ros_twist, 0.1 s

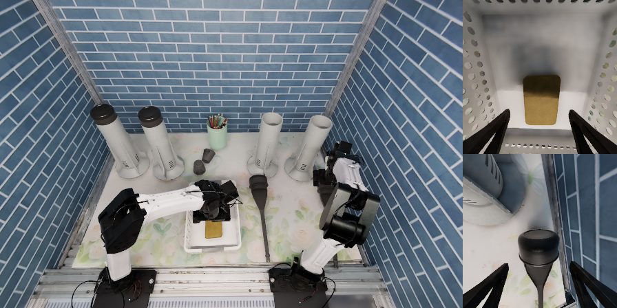R 345 -496 107, 21 -27 -94, -18 -96 24, 91. L 217 6 58, 14 2 -99, 5 -100 -1, 91. Camera -128 -57 881, 64 -2 -77, -1 -100 1

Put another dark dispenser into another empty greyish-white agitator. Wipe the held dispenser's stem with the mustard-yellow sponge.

right_twist: {linear: {x: 0.013, y: -0.021, z: -0.071}, angular: {x: 0.00, y: 0.00, z: 0.00}}
right_gripper: {position: 0.092}
left_twist: {linear: {x: 0.003, y: 0.004, z: -0.070}, angular: {x: 0.00, y: 0.00, z: 0.00}}
left_gripper: {position: 0.092}
